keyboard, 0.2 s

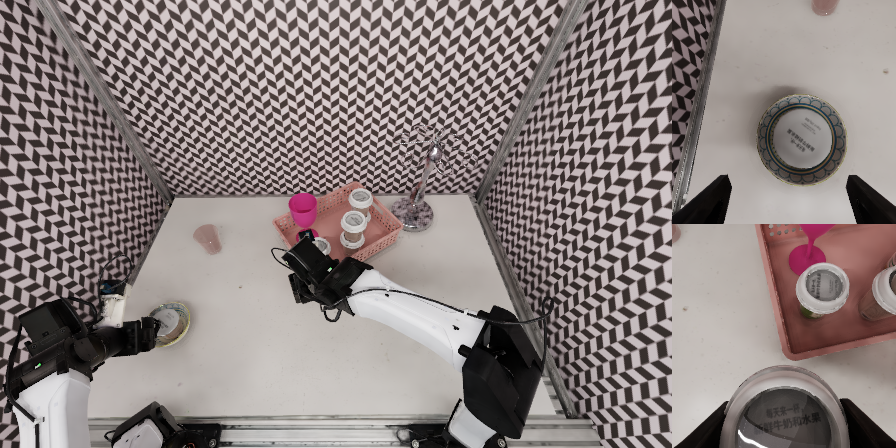R -60 638 357, -23 81 54, 93 2 37, 72. L -451 651 247, -9 79 61, 99 4 9, 79. Camera 793, -1 77 64, 100 1 0

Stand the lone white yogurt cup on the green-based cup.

R> d2 r22 w18 x3 L> d1 r10 s14
